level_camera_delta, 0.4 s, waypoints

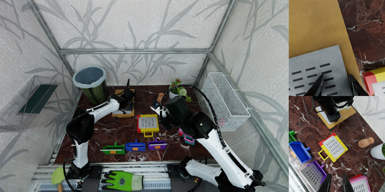R 89 566 326, -38 74 56, 62 -25 75, 17. L -123 787 544, 5 86 50, 98 7 -21, 41. Camera 893, 0 77 64, 100 0 0

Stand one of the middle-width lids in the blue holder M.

R500500500500500500501 L462506500497501502501
